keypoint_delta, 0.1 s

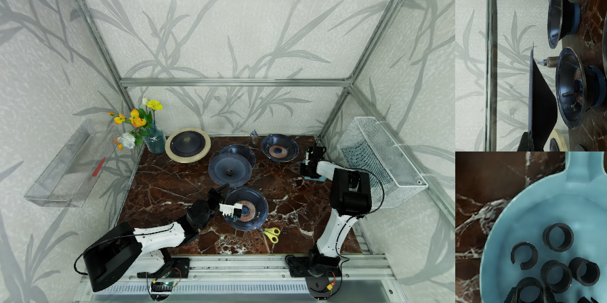R 444 867 571, 21 87 45, 97 -15 -18, 23. L -4 702 384, 54 8 84, -5 100 -6, 2. Camera 890, 0 77 64, 100 0 0

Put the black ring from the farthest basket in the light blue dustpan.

R502495504506496504497497505 L500500500500495500500504500
